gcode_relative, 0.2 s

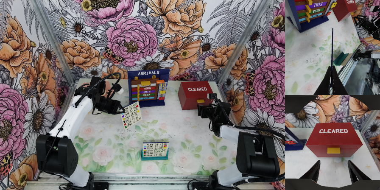R 424 -335 130, 90 6 -42, 6 -100 1, 70. L 318 145 224, 16 -68 -72, -50 -68 53, 3. Camera -140 58 887, 65 -2 -76, -1 -100 2

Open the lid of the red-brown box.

T1 G91 G1 X0.0 Y0.0 Z0.0 A0.0 B0.0 C0.0 S70.3
T2 G91 G1 X-0.1 Y-0.4 Z-0.3 A0.4 B0.1 C0.1 S0.0
